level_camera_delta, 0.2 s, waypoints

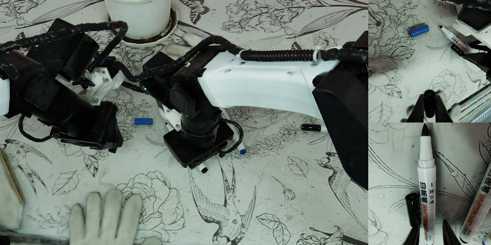R 24 690 330, 1 100 -1, 82 0 57, 29. L -120 619 330, 42 90 8, 87 -37 -31, 13. Camera 703, 0 86 51, 100 0 0

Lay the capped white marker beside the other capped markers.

R504509498501500500499 L500500500500500500487
